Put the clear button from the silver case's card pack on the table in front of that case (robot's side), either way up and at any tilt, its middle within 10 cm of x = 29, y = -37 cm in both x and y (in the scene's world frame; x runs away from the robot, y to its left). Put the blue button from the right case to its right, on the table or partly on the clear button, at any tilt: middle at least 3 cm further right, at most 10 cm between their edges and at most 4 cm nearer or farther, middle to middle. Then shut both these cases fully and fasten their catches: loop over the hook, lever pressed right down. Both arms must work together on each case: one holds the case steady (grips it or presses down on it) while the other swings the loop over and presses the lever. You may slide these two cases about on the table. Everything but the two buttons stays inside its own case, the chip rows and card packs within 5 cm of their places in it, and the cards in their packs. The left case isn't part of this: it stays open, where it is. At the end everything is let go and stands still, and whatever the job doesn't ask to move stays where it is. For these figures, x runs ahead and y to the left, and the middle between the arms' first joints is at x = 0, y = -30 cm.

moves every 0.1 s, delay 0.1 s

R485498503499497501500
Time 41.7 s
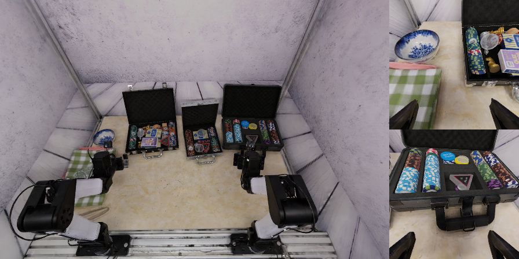C549 R564700382522546586598490480090 L394700383486548587599505513089

R470495506497494502500
R462492508497493502500
R460487511497493503500
R462486510497495503500
R465487508497496503500
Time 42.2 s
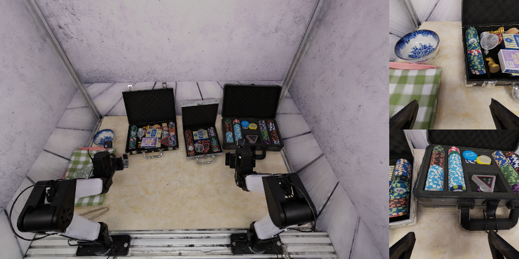C549 R549700385510551585599492493090 L394700383486548587599505513089

R464487507497496502500
R464489507496496502500
R465490508496496502500
R464492509496495502500
R463496509494495502500
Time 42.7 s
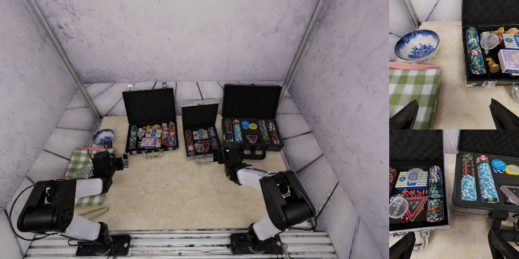C549 R532694388499554584600495505090 L394700383486548587599505513089

R464498509494495502500
R464499515494495502495
R464501519494495502495
R465503521493495502500
R471507526493496502491
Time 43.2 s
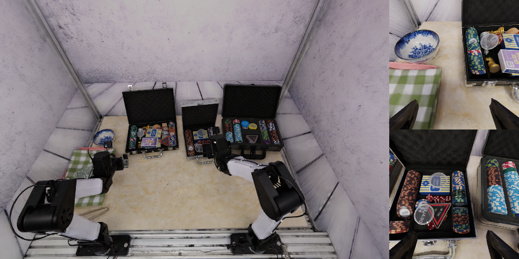C549 R517694395491559580599497513085 L394700383486548587599505513089

R478510530494497501491
R483512532494498501495
R489511522495499501500
R492509518496499500491
R496507517497500500491
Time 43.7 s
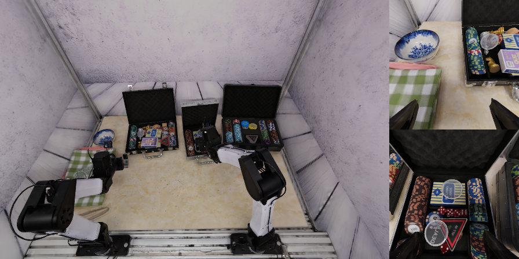C549 R510697405488564576599499517073 L394700383486548587599505513089

R497506520498501500495
R499506519
R500506515
R500505513
R500504512
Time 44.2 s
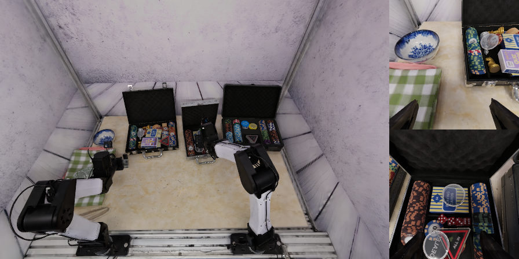C549 R508699410488565575599499517069 L394700383486548587599505513089

R500504512499500500500
R500503513
R500503512
R500503508
R501503505
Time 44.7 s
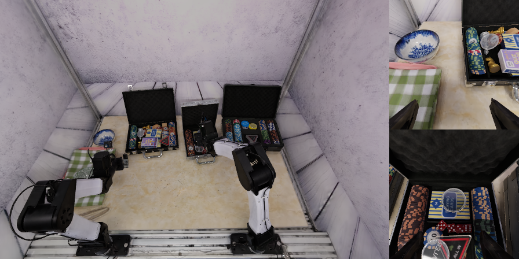C549 R508700414488565575599500516069 L394700383486548587599505513089

R501502504
R501502504
R501501504
R501502504
R501501504
R501501503
hold
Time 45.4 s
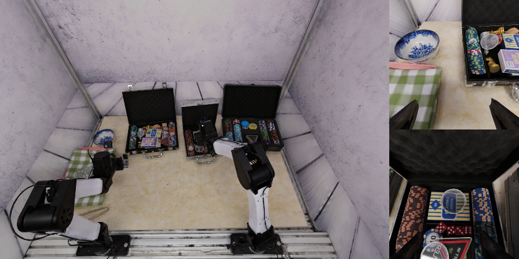C549 R508701415488566574599500516069 L394700383486548587599505513089

hold
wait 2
R499506510499500500500
R497512520498501500500
R497517528
R498520527497501499500
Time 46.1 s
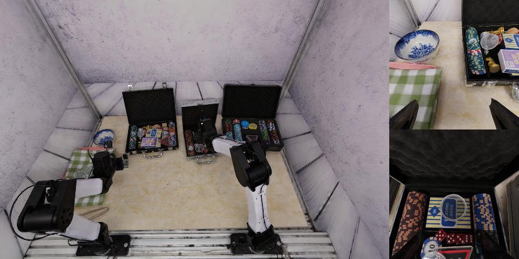C549 R507703421488566574599500516069 L394700383486548587599505513089

R499515516497500500500
R499511513
R498509512498500500500
R497509515
R498510511
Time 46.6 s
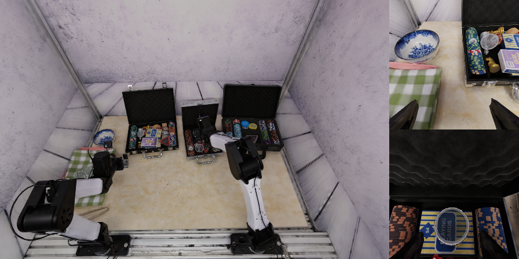C549 R506708429489567573599500515069 L394700383486548587599505513089

R500511506
R500510504
R500508505
R500507504
R500507504
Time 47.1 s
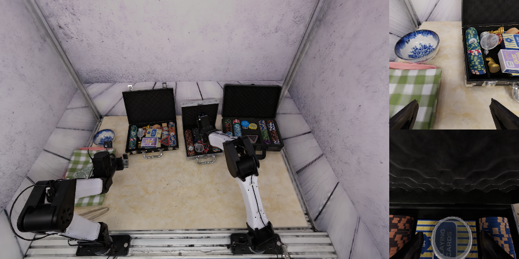C549 R506711431489568572599500515069 L394700383486548587599505513089

R499508504
R499508505
R499506503
R500503502
hold
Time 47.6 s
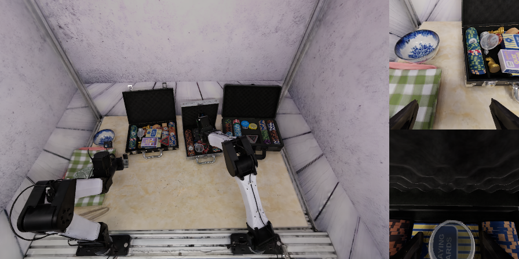C549 R506713432489569572599500515069 L394700383486548587599505513089

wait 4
R500501501500500500495
R500501500500500500495
R500501500500500500492
R500501500499500500492
R500501500499500500492
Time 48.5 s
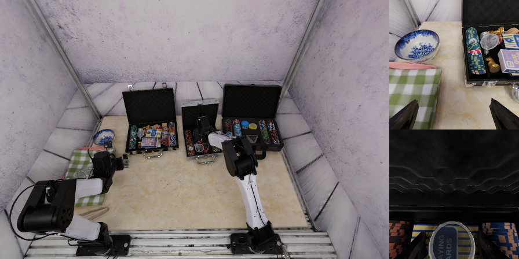C549 R505713432489569572599500515058 L394700383486548587599505513089

R501501500499500500492
R501501499499500500492
R501501498499500499492
R501501498499501499495
R501501498499501499495
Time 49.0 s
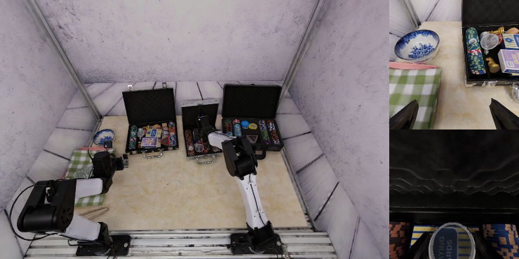C549 R505713433488569572599500516054 L394700383486548587599505513089

R501501498499500499506
R501501499
R501501499
hold
hold
hold
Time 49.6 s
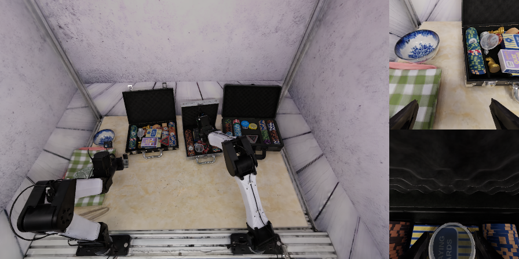C549 R505713433489569571599500516054 L394700383486548587599505513089

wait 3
R501488493
R502475486
R504462475
R505450466
R504445463504501502500
R502445464507500503500
R499453463507500503500
